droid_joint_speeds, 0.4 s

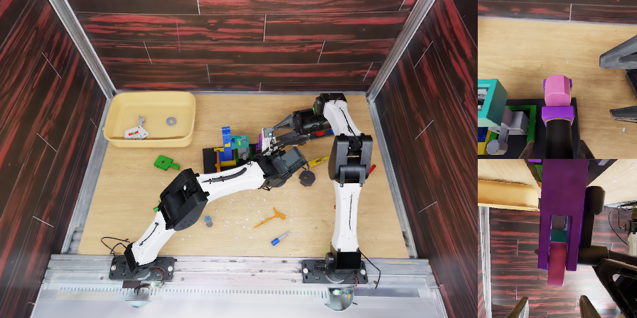R joints 1 141 123 -92 -74 65, 434 -133 153, -11 96 -26, -99 -13 -6, 40. L joints -61 130 107 -36 -53 -53, 379 -89 132, 85 12 -52, 14 -99 -1, 34. Camera -137 -15 981, 49 2 -87, 2 -100 -1

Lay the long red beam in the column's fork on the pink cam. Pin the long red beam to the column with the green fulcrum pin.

[-0.17, -0.19, -0.17, 0.03, 0.37, -0.26, 0.58, -0.07, -0.09, 0.08, -0.49, 0.05, -0.10, 0.64]
